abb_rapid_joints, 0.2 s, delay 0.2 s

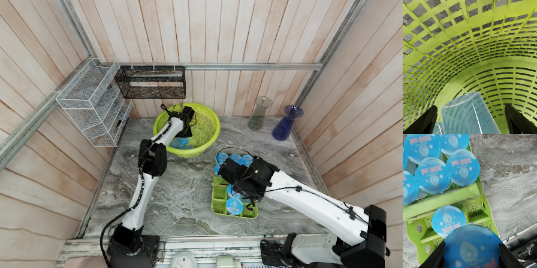R joints 55 84 74 -79 23 77, 197 -142 171, 32 -21 -92, -40 -91 7, 56. L joints -17 152 140 -64 -19 -32, 557 196 33, 33 25 -91, 32 -94 -14, 80. Camera -51 28 799, 63 4 -77, 6 -100 0
T_ROB_R: MoveAbsJ [54.6,84.2,73.9,-78.7,23.3,77.2], vmax, fine, tool0;
T_ROB_R: g_MoveTo 56.2;
T_ROB_L: MoveAbsJ [-16.6,151.5,140.4,-63.8,-19.2,-31.6], vmax, fine, tool0;
T_ROB_L: g_MoveTo 80.1;

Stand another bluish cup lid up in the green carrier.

T_ROB_R: MoveAbsJ [54.0,82.8,71.4,-78.0,30.0,87.6], vmax, fine, tool0;
T_ROB_R: g_MoveTo 15.1;
T_ROB_L: g_MoveTo 80.9;
